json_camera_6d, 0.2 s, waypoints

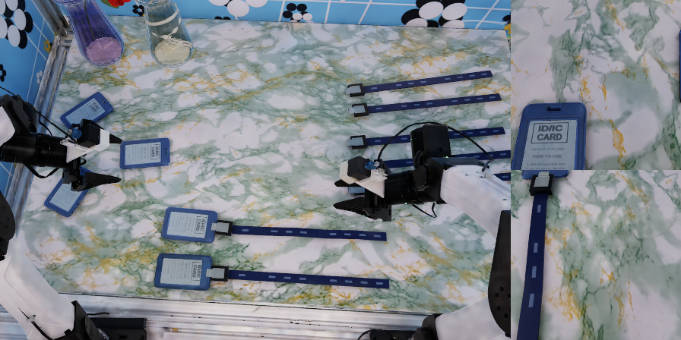R 168 48 821, -82 13 56, 14 -89 42, 42. L -281 -20 839, 82 12 56, 8 95 -32, 79. Camera 852, -1 -39 -92
{"right": {"position": [0.168, 0.048, 0.821], "rotation": [-0.554, -0.427, -0.715, 0.142, -0.895, 0.424], "gripper": 0.042}, "left": {"position": [-0.281, -0.020, 0.839], "rotation": [0.565, -0.301, -0.768, 0.075, 0.946, -0.316], "gripper": 0.079}}

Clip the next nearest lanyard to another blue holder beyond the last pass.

{"right": {"position": [0.220, 0.026, 0.817], "rotation": [-0.528, -0.370, -0.764, 0.095, -0.920, 0.380], "gripper": 0.044}, "left": {"position": [-0.291, -0.048, 0.861], "rotation": [0.532, -0.353, -0.770, 0.085, 0.927, -0.366], "gripper": 0.080}}
